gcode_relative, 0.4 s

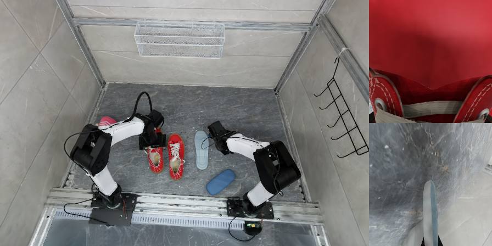R 316 -259 72, 53 -52 -67, 70 -18 69, 3. L 265 151 45, 3 -9 -100, 15 -98 10, 85. Camera -174 -27 938, 56 3 -83, 6 -100 0

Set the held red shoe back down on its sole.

T1 G91 G1 X4.2 Y5.0 Z-15.7 A-0.2 B0.1 C-0.2 S0.0
T2 G91 G1 X-0.4 Y-0.6 Z-0.4 A-0.3 B0.4 C0.0 S45.0
